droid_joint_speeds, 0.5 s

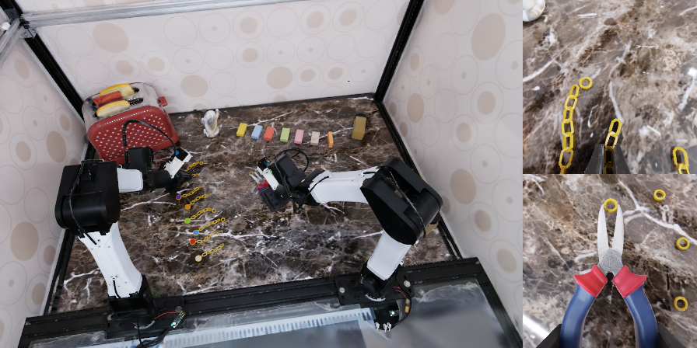R joints 40 95 46 -6 3 4, 311 -69 36, 48 32 -82, 55 -83 0, 65. L joints 1 114 55 3 39 42, 425 208 13, 46 -62 -64, -81 -59 -1, 8. Camera -178 -2 859, 57 -4 -82, -11 -99 -2

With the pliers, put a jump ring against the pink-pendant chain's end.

[0.00, 0.01, 0.00, 0.01, 0.00, 0.00, 0.74, 0.00, 0.00, 0.00, 0.00, 0.00, 0.00, 0.95]
